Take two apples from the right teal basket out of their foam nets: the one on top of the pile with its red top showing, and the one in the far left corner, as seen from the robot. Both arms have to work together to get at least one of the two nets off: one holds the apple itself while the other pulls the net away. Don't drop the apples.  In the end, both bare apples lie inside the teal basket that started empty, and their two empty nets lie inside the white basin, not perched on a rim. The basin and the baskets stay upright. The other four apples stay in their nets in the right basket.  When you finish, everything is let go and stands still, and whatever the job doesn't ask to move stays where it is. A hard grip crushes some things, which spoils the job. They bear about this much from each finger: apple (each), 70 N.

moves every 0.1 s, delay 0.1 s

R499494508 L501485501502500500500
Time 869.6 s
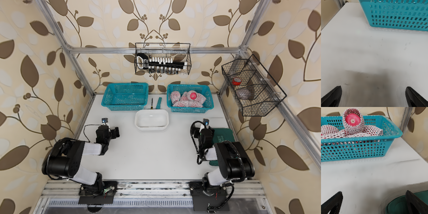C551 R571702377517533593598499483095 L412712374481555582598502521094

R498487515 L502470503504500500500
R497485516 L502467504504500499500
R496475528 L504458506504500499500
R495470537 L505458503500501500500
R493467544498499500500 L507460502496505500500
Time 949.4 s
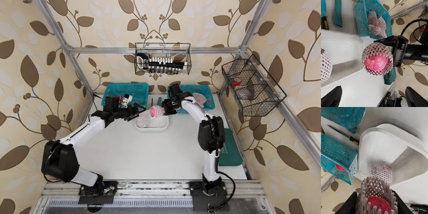C551 R503683393447582523527542413050 L473665377578546541556418487093

R500503500
R500503500
R500503500
R500503500
R500503500
R500503500
R500503500
R500503500
R500503500
R500502500
R500502500
R500502500
R500502500 L508505504
R500502500 L515510507499500500500
R500502500 L525515512
L531519516
L523514515
L520510515500498500500
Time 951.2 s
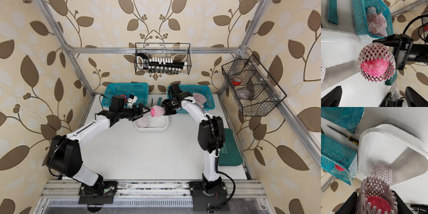C551 R503683393447582523527541413050 L480669378579547539556418486093

L517507516
L517507514
L516510511
L513511510
L513509510
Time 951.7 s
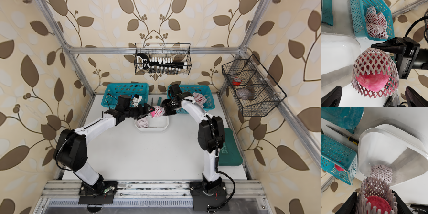C551 R503683393447582522527541413050 L486672382579548539556419486093

L511508509
L511507508
L511507507500499499500
L511506508
L511507508
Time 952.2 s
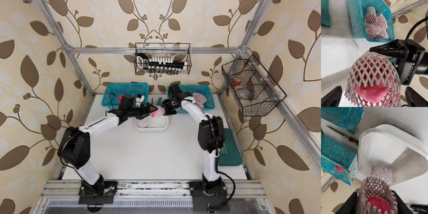C551 R503683393447582522527541413050 L490673384579547540556418486093

L509506507
L506506505
L504505504
L504506504500498499494
L504506503499498500494
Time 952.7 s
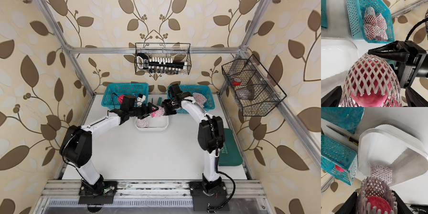C551 R503683393448582522527541413050 L491674385579547540556418485092

L503506503499499500488
L503506501499499500488
L502504501500500499488
L502500500500500499488
L502499499501501499488
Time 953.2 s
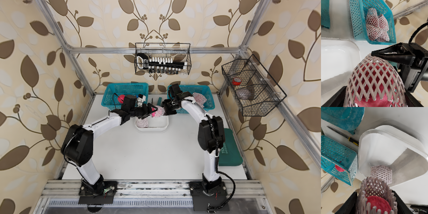C551 R503683393448582523527541413050 L492675386578548541557418487075

L502498498501501499488
L502497497501502499488
L502498497501502500488
R498500499 L501499497501501500488
R498500499 L501500497501501500494
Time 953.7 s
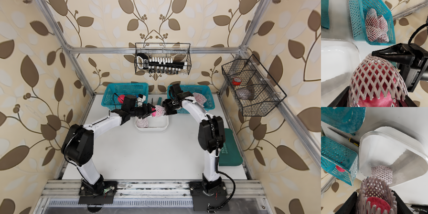C551 R504683394447582523526541413050 L492675387578547541556418488064

R498500499 L501500497501501500494
R498500499 L500500497500501501494
R497500498 L500500497500501501504
R497500498 L500500497
R498500498 L500500498
R498500498 L500499498
R498500499 L500500498
R498500499 L500499498
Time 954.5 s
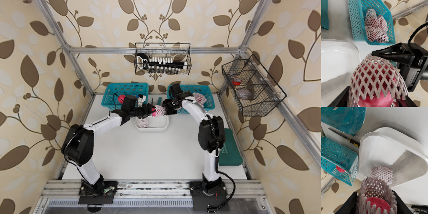C551 R504683394448582523526541413049 L492675387578546542556418487064

R498500499 L500499498
R498500499
hold
hold
hold
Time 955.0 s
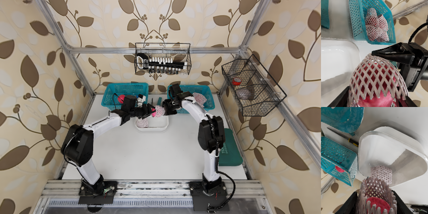C551 R504683393448582523526541412049 L492675386578547541556418487064

hold
R505503503 L501499500500500500490
R510506506
R516509508
R521512511
R526514514 L500498501
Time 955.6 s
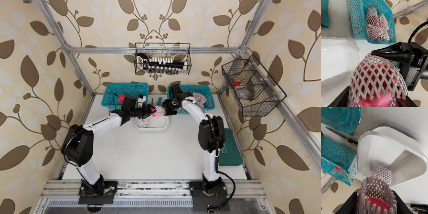C551 R504684393447582522527540412049 L492676386578548541557419487064

R528516516 L499498502
R535518518 L499497503
R541520519500503497490 L498498503
R542520520501501491490 L498498503
R543521521503499486490 L497499503
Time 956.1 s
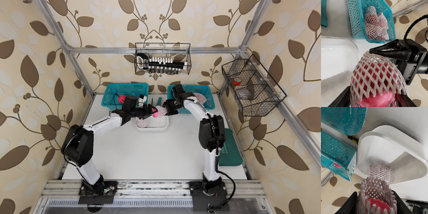C551 R505685394441579519530543415049 L493676385578548540557419487063

R536521520505496480490 L489492500501499499490
R530522517506494476490 L482484495
R526523515507493472490 L470486498502499502490
R523525511507493469490 L459488503503497507486
R529528508504497472490 L466490505504497506486
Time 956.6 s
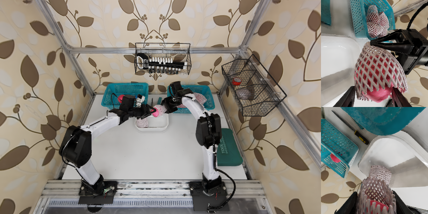C551 R503684398442579518545550425049 L490675384578549539557419488054

R528530503501497474490 L468492514506497508486
R500500500500500500490 L500500500500500500486
R500500500500500500490 L500500500500500500486
R501495502 L500506498498499500486
R508497503 L497507501498498500486
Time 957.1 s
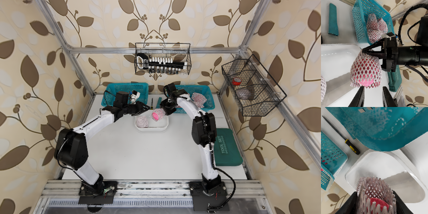C551 R503691398458589519560543432049 L483669386577548542559422481024

R511497504500504500490 L496507501498497501488
R512497505500504500490 L496508502498497501490
R512497505500504500490 L496508502498496501493
R512497505500504500490 L496508502498496501495
R510497504500503500490 L496508502498496501500
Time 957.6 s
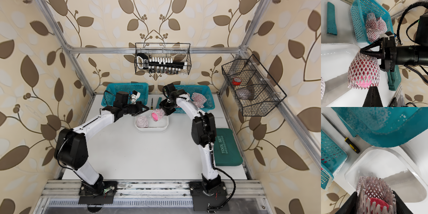C551 R503691398458589519560543433049 L483669386578548541559421481000

R509497503 L496507502498496501500
R507496502 L497505502498497501500
R504497501 L498502502
R501496500
R500496499
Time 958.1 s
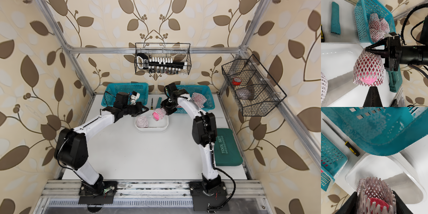C551 R505692399458589519559543431049 L482670386576549542560422483000

R500496499
R500496499
R501490496500503502490 L501498496500500500540
R501484494500505504490 L502495493501499500540
R502479491498509507490 L503495488501498500540
R501477490498511509490 L506494484501498500540
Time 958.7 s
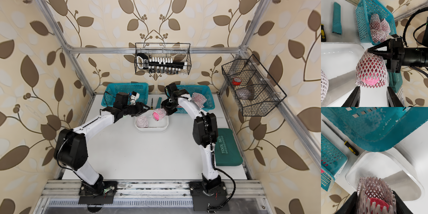C551 R505690397458589520556542429049 L482670385575550543561422485043

R500479490496513511490 L507494484501497500540
R499482490495513511490 L507495485501497500528
R498483492495513512490 L506497486501496501512
R498484492495514512490 L506498486500496501500
R498488492495513511490 L506500488500496501500
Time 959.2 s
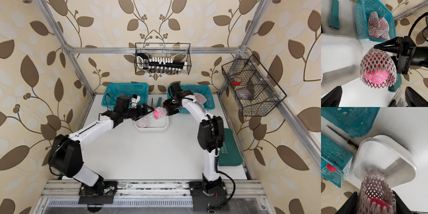C551 R507683392455586522542542420049 L484669379574550545561422486093

R497491494495513511490 L505503490499496502500
R496494498497508509490 L508508498499497501500
R495496502498505506490 L512512504
R495496504500502505490 L516514509
R495496504501500504490 L518519511
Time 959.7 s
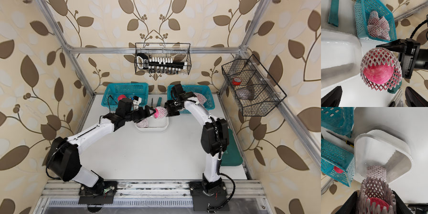C551 R508681389451584522526539412049 L487669376572551548562423488093

R495496504501500504490 L514517510
R496497504501499503490 L514511510
R496497504 L514504510
R497498503 L515503510
R498499503 L513503510
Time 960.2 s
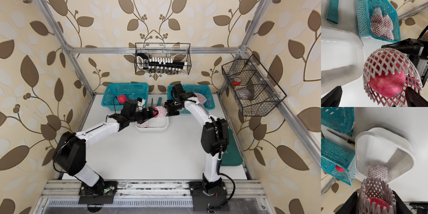C551 R507680389449583522525539411049 L491675378571553547564423490093

R498499503 L513502509
R498499502 L514501508
R497500501 L515503508
R497501500 L515505507
R495502499 L513505505
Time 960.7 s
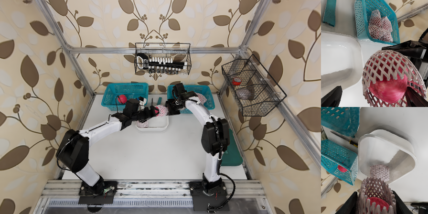C551 R509680391449583524523540411049 L494675381571551548563423490093

R494502498 L512505504
R493502497 L511505503
R493502496 L511505502500502500492
R494502496 L511505502500502500492
R494501496 L511505502500502500484
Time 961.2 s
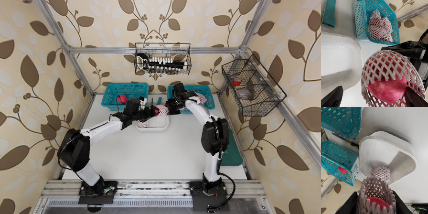C551 R509680391450583524523540411049 L494675382571551549563423490088

R495499496 L509505502500501501484
R494498495 L508506501500501501484
R494498495 L505508501499501501484
R494498495 L503510501499500502484
R494497495 L501511501498500502484
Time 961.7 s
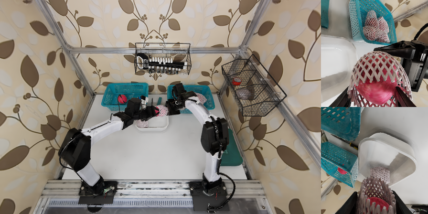C551 R509681392451583524523540411049 L497673382572549548561422487062

R495497495 L500513501498499503484
R495497495 L500513501498499503484
R492495494499497504490 L500513501498500503484
R491495493499497505490 L500513500498500503484
R489494492499496506490 L500513500498500503484
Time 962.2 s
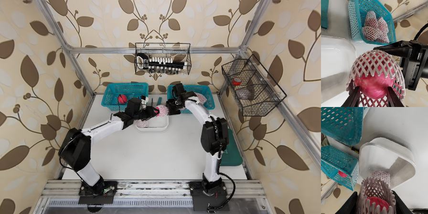C551 R511682393454585527523540411049 L497673382573549549561422487036

R488494490498496507490 L500513500498500503484
R487494489498495507490 L500513500497500503484
R485493489497495508490 L501513500497500503486
R484493488497494508490 L501513499497500503489
R483493487497494509490 L500513499497500503491
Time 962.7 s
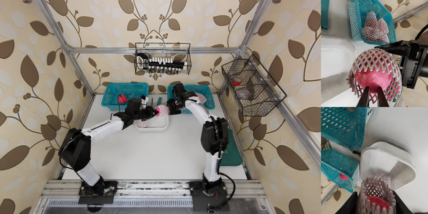C551 R512682394457586528523541412049 L497673382572549549561422487012

R482492487497494509490 L501513499498500503494
R482492487497494509490 L501513499498501502500
R482492487497494509490 L501513499498501502500
R482492487497494509490 L501513499498501502500
R482492487497494509490 L501513499498501503500
R482492487497494509490 L501513499498501503500
R482492487497494509490 L501513499498501503500
R482492487497494509490 L501513499498501502500
R482492487497494509490 L501513499498501502500
R482492487497494509490 L501513499498501502500
R482492487497494509490 L501513499498501503500
R482492487497494509490 L501513499498500503500
R482492487497494509490 L495506496498501502500
R482492487497494509490 L490499492499501501500
R482492487497494509490 L484496488
R483492487497494509490 L480495487
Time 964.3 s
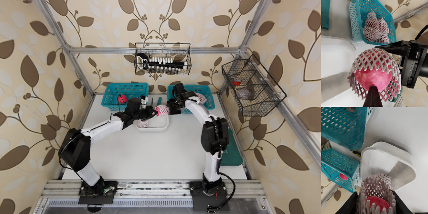C551 R511682394456585528523541412049 L496672382572549549562422487000

R487493489498496507490 L483496489
R494495493498498505490 L485498491499502501540
R500497495 L486501493498502501540
R503497497 L484504494498502502540
R508499500 L484507494497501502540
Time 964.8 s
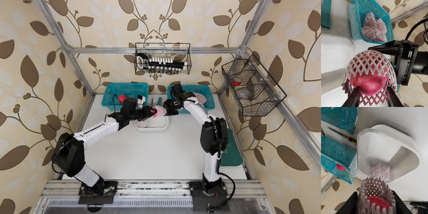C551 R505680390446581522525540412049 L492669379573548549561421487043

R512501503501503496490 L485506494497502501540
R517505507501505494490 L485503494497503500528
R517508509501505493490 L484499496497504499512
R515509508501505493490 L485499495497504499500
R513508507501504494490 L488499494498503499500
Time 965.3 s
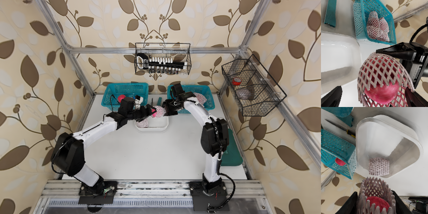C551 R504678388444580521525541412049 L489671379573549547560421490093

R509506505500503496490 L492498493499503500500
R505504503 L494498493
R501503501 L493498494
R499502501 L493498495
R499502501 L493497495
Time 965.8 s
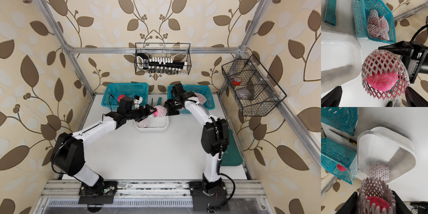C551 R507680390449583523524540412049 L488671379574549545559420490093

R498502501 L494498496
R498502501 L496498496
R498502501 L498501497
R498502500 L499503498
R498501501 L499503500
